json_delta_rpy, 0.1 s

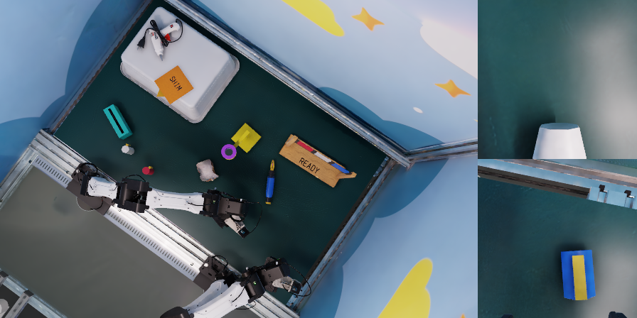R 140 -450 74, 15 -49 -86, -97 -23 -4, 58. L 198 -202 29, -15 -45 -88, -97 21 6, 26. Camera 313 -144 1471, 6 4 -100, 58 -81 0

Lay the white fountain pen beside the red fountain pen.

{"right": {"position": {"x": 0.1, "y": -0.2, "z": 0.4}, "rotation": {"roll": 0.0, "pitch": -0.2, "yaw": -0.1}}, "left": {"position": {"x": 0.3, "y": 0.1, "z": -1.0}, "grip": 0.00}}
